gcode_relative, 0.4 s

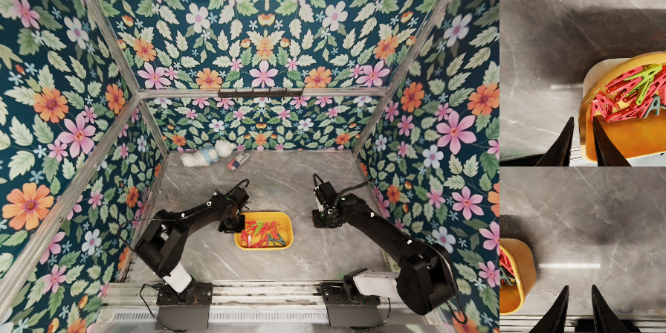R 238 -228 106, 19 0 -98, 0 -100 0, 31. L 226 124 55, -2 -12 -99, -1 -99 12, 25. Camera -109 54 904, 63 1 -77, 0 -100 -1

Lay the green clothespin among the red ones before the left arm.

T1 G91 G1 X0.0 Y0.0 Z0.0 A0.0 B0.0 C0.0 S30.1
T2 G91 G1 X-0.3 Y-0.2 Z7.0 A0.0 B0.0 C0.0 S26.0
